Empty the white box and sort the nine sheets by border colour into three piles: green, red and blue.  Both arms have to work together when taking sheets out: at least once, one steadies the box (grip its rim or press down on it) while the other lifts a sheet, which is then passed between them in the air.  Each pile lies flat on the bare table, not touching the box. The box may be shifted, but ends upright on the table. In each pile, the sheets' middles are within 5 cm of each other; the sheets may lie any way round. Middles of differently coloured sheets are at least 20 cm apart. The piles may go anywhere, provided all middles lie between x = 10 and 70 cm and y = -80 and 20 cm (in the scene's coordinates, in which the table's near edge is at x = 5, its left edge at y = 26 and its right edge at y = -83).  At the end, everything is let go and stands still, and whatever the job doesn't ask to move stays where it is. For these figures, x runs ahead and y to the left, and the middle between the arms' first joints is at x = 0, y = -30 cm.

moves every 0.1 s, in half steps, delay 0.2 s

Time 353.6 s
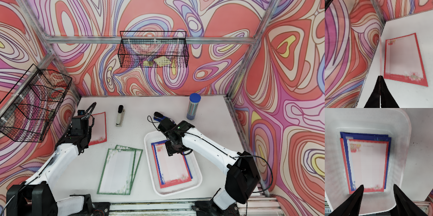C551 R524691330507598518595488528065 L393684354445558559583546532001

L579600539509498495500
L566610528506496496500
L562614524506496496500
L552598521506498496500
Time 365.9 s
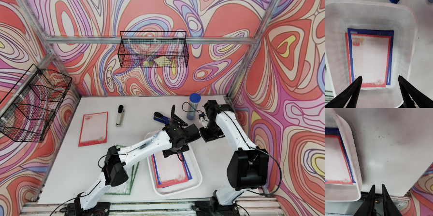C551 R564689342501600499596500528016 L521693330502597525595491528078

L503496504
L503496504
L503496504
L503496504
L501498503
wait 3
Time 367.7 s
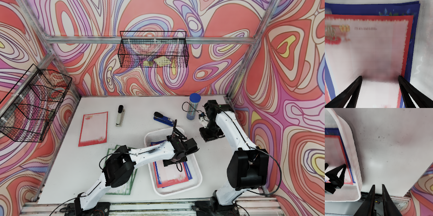C551 R564689343501600499596500528016 L521718327499597523597495523078

L511510501502504492500
L511510501501504494500
L511510501499504493500
L509510500498504495500
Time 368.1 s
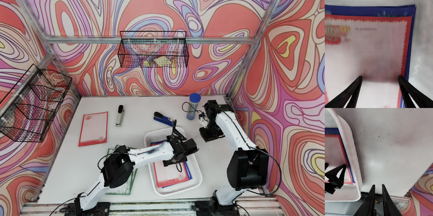C551 R564689343501600499596500528016 L521718328501597525597493523078

L509512500498504495500
L508512497498504495500
L507510499498502495500
L507510499
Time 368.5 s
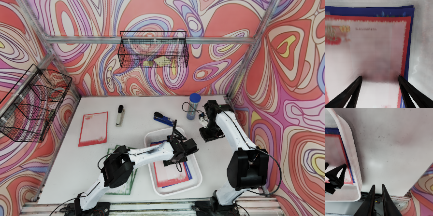C551 R564689342501600499596500528016 L522718328501597526597493522078

L507512499
L508510497
L508512497
L508512497
L506510496
L506498496
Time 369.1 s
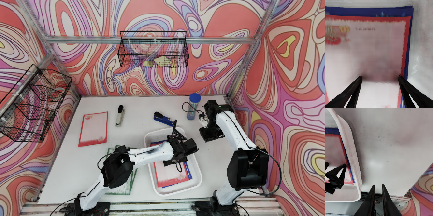C551 R564689342501600499596500528016 L522718328501597526597493522078

L506486496
L512482499497502496492
L516478499497502496492
L514484498497502496495
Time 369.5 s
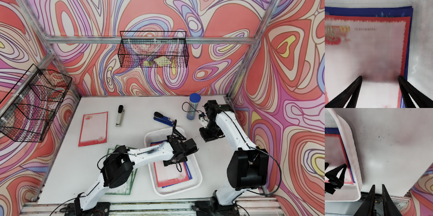C551 R564689342501600499596500528016 L522717328502597526597492522076

L505494498
L498510495
L496520494
L496522494
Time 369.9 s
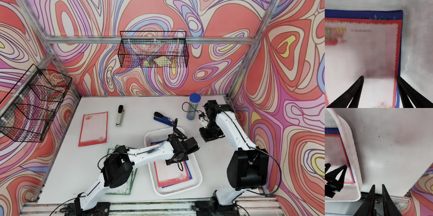C551 R564689342501600499596500528016 L524716329505596526597489522071

L495522493
L495514496
L496512494
L496512494
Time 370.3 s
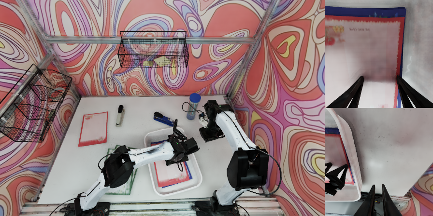C551 R564689342501600499596500528016 L524717329505596526597489522071

L496512494
L496514494
L496512494
L495512496
L495512496
L495512496
L495512496
L495512496
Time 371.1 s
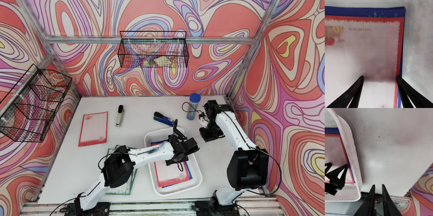C551 R564689342501600499596500528016 L524717329505596526597489521071

L495510496
L495510496
L495510496
L495510496
L495510496
L495510496
L495510496
L495510497
L493510496
L493512496
L491510496498498504509
L489510495498498504509
L479512492496498509516
L469514491494498517511
L456518490493498523506
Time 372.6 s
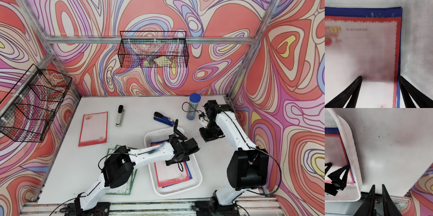C551 R564689342501600499596500528016 L526717329507596527597487521081

L446518487490498529500
L452518488491498527500
L459518489490496524500
L469516491492496521492
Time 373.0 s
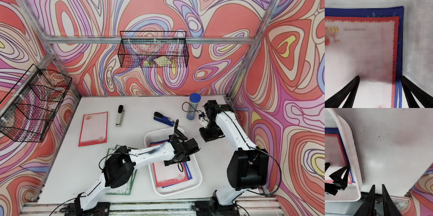C551 R564689342501600499596500528016 L524717329503596527598491520088

L475516492493496519492
L478516494494498517487
L489514495495498511492
L491506496500498491495
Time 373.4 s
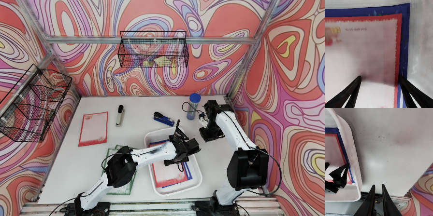C551 R564689342501600499596500528016 L523718328497597525598497520080

L491502496504498473500
L488496497507498459494
L496494498506498452495
L504496500504498451492
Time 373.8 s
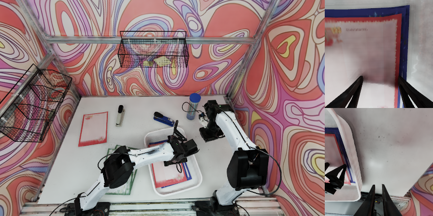C551 R564689342501600499596500528016 L521717328503596528598491519073

L504496500502498450494
L506500501500500460491
L509504500497500470493
L509510500493500496490
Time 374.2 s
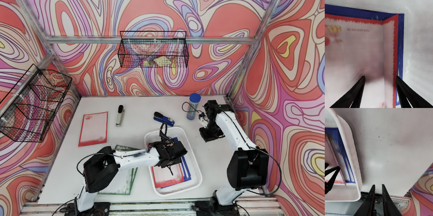C551 R564689342501600499596500528016 L519716327525591534593468519063

L504518495487500518493
L496522494483500540491
L482524491481498557494
L465526485481498566490
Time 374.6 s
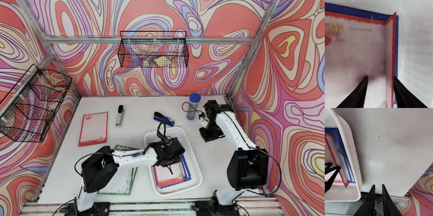C551 R564689342501600499596500528016 L523716329529590533591463519051

L451524476481498571493
L443522475483498558491
L443516475485496544494
L455512478490496529491
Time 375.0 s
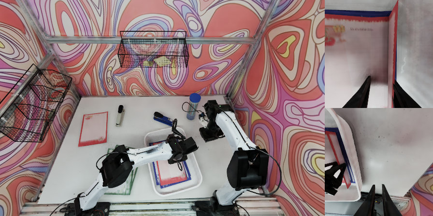C551 R564689342501600499596500528016 L526718330509596528597486519040

L467510482492496521494
L476508486492496516481
L481504489493496514483
L479504488493496514476
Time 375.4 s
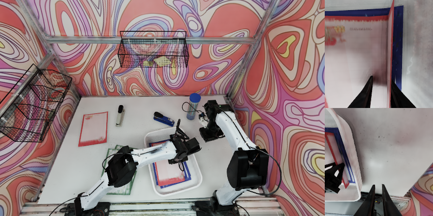C551 R564689342501600499596500528016 L525718330501597526598494519028

L479502488494496513484
L477484489495494511500
L478470489495494511500
L474430485496494509500
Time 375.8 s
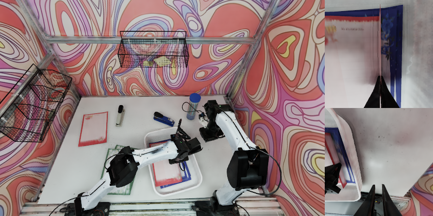C551 R564689342501600499596500528016 L525718329499597525598496519001

L470390483499496506500
L453348473507496504500
L441316467515496501500
L428290460521496499500
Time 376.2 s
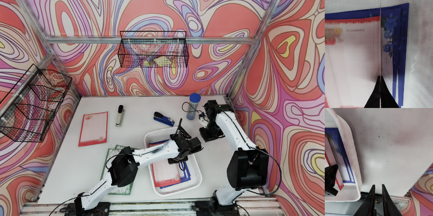C551 R564689342501600499596500528016 L522715327493597522598503520001

L418270462527496495500
L412274466532494489500
L408282469537492483500
L411300472540492477500
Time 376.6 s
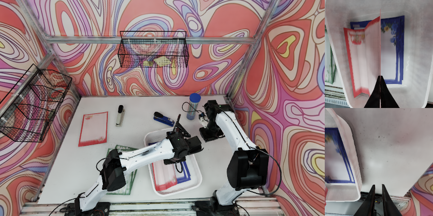C551 R564689342501600499596500528016 L516694320492596525598504518001

L414318476541492475500
L434368490532492480500
L454410504524492487500
L468440511518490491500
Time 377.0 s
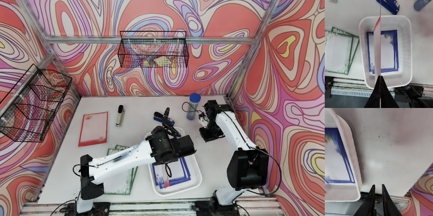C551 R564689342501600499596500528016 L506670314500593538598492518001

L474452512514492494500
L475452510512492493500
L477454511512494493500
L480454508512494493500
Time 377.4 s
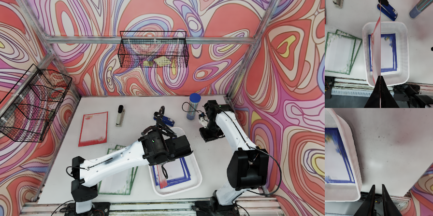C551 R564689342501600499596500528016 L504666313501591541598490519001

L484458506509496491500
L489466504506498492500
L496480503503500495500
L501494503
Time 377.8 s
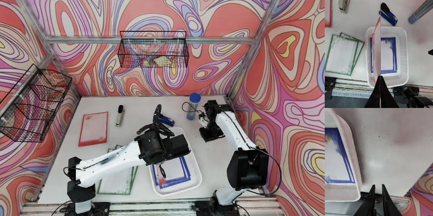C551 R564689342501600499596500528016 L502662314501589545597488521001

L504504502
L504508500
L504508500
L504508500
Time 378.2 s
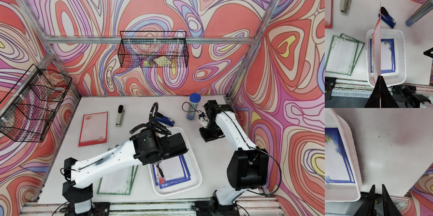C551 R564689342501600499596500528016 L501660314503589546597486521001

L504508500
L503508499
L503508499
L503508499
L503506499
R465500490504500500511 L472510517497500505500
R430502479510500498511 L440510537493500510500
R380504464517500497524 L393512564490500515500
R350498456524502496518 L361496579489500513500
R344496460529506496526 L347486581488504510500
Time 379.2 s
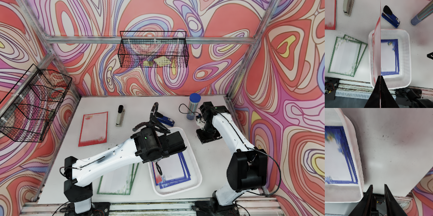C551 R558691340502600500596498530030 L496663318497590544597493522001

R348500464531512495517 L351486578488508512500
R390502480526518497515 L358496577487512514500
R424502492521520497507 L362508577485516517500
R466504506514520498500 L362516577485516517500
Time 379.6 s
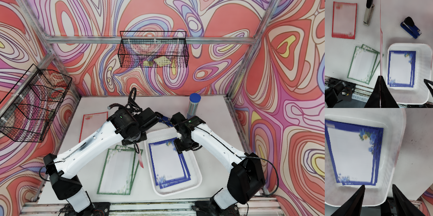C551 R531691330504599510593493537061 L470663333486592537596502529001

R489504514511516496500 L363516580487516518500
R495500515508510497500 L364520583487516518500
R496498513505504498500 L367526586487516518500
R494498513 L366534593484516519500
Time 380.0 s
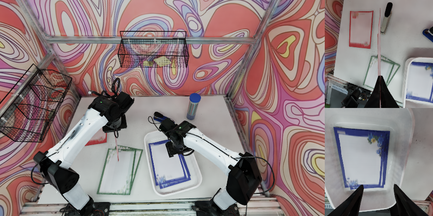C551 R525691328505599516595490529066 L444665347477593529594515529001

R495498511 L367528600487516518500
R493498510 L363522602491514518500
R495498506 L362518602492514521500
R496498505 L356520599491512522500
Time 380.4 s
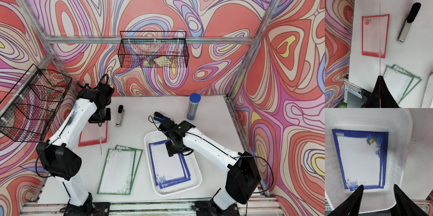C551 R525692329507598516596489528066 L420672360468593519593526526001

L354522598490510524500
L389550577492510521500
L427576554492510516500
L494592530495508506500
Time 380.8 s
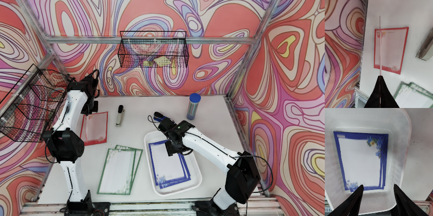C551 R525691330506598518595489528066 L397677377460591514590536523001

L541598535504506497500
L572600540511504487500
L590602544515502478500
L588606543518498467500
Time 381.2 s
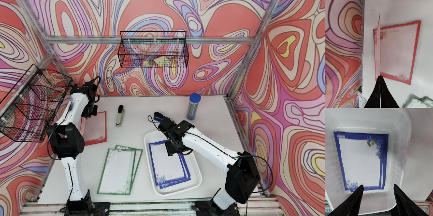C551 R525691330506598518595489528066 L393692379458590509590540517001

L578612540519496460500
L561598534519494460500
L553580533518494464500
L538546532517496475500
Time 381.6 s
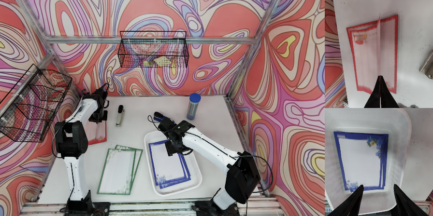C551 R525691330506598518595489528066 L405708382470594512594528517001

L525524526513496482500
L517512520510496489500
L512510512506498492500
L510510507505498494500
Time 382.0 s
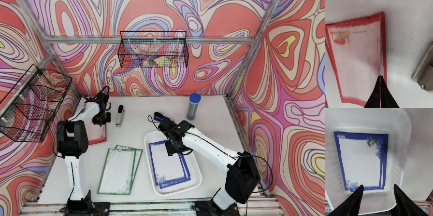C551 R525691330506598518595489528066 L409715384479596517597517519001

L508510506503498495500
L507508504
L505504504
L503502504
